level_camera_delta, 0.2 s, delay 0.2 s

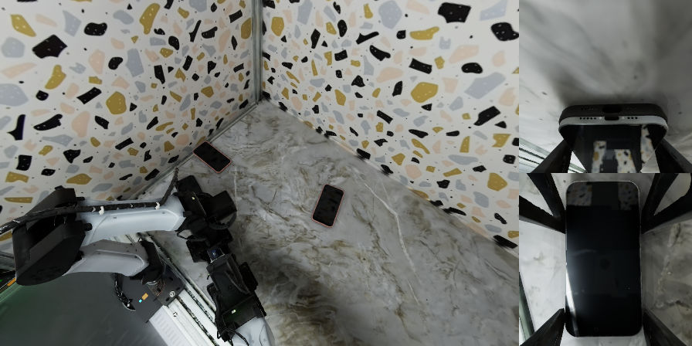R -83 740 95, -23 89 39, 85 -1 53, 71. L -132 748 173, 14 97 -22, 85 -1 52, 74. Camera 769, 0 86 51, 100 0 0

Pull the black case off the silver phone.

R499500497499500501515 L499511498500501500486
